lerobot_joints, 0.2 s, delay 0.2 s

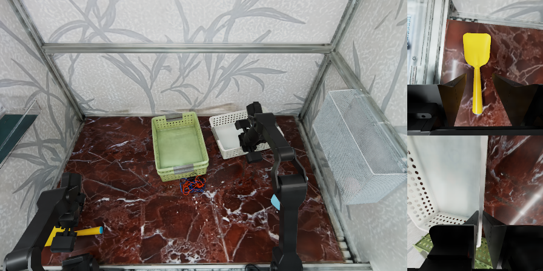R joints 5 126 108 -57 -10 81, 483 -226 76, 25 20 -95, -93 -24 -29, 3. L joints 13 64 39 -61 -21 -82, 149 401 64, -3 37 -93, 100 9 1, 49. Camera -122 -55 887, 64 0 -77, -1 -100 0
{"right_j1.pos": 5.4, "right_j2.pos": 125.7, "right_j3.pos": 107.9, "right_j4.pos": -56.7, "right_j5.pos": -10.1, "right_j6.pos": 81.4, "right_grip.pos": 4, "left_j1.pos": 12.6, "left_j2.pos": 64.4, "left_j3.pos": 38.6, "left_j4.pos": -60.7, "left_j5.pos": -21.3, "left_j6.pos": -82.4, "left_grip.pos": 58}

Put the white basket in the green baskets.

{"right_j1.pos": 2.0, "right_j2.pos": 127.1, "right_j3.pos": 110.4, "right_j4.pos": -60.6, "right_j5.pos": -13.6, "right_j6.pos": 67.7, "right_grip.pos": 0, "left_j1.pos": 12.6, "left_j2.pos": 64.4, "left_j3.pos": 38.6, "left_j4.pos": -60.7, "left_j5.pos": -21.3, "left_j6.pos": -82.4, "left_grip.pos": 57}
